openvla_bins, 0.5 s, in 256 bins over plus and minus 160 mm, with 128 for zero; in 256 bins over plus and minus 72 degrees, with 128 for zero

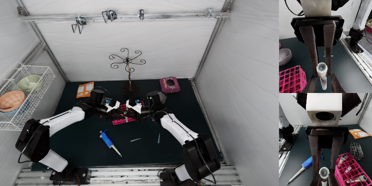R -72 118 752, -95 15 28, 7 -77 64, 15. L -91 129 766, 96 28 8, -18 78 -60, 27. Camera 876, -1 -64 -77

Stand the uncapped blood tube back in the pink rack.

128 128 129 128 128 128 0 128 128 128 128 128 128 76
